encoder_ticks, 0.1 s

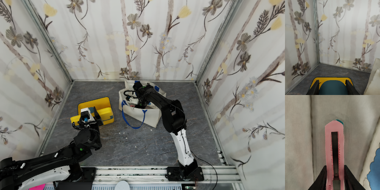R joints 30 130 109 -60 -4 -35, 408 -49 63, 10 13 -99, 91 -42 4, 30. L joints -55 52 21 43 -76 10, 254 217 287, 94 33 6, 33 -94 1, 48. Camera -125 -43 891, 63 -2 -78, -1 -100 2
2394,3522,3293,1364,2006,1650,30,1424,2642,2283,2536,1183,2160,48

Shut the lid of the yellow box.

2389,3537,3292,1348,2007,1656,45,1423,2640,2286,2503,1176,2147,5
